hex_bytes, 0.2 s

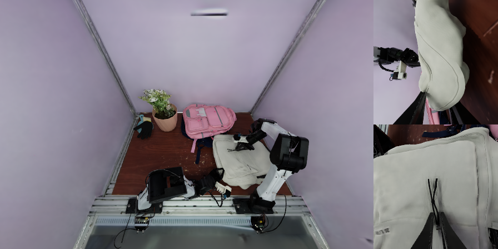R 350 703 367, -57 81 -16, -2 18 98, 10. L 210 721 222, 77 26 58, -22 97 -14, 34. Camera 790, -1 77 64, 100 1 0

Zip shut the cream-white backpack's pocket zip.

8298D58077F07FE7F6F6F800800800800800800FFF
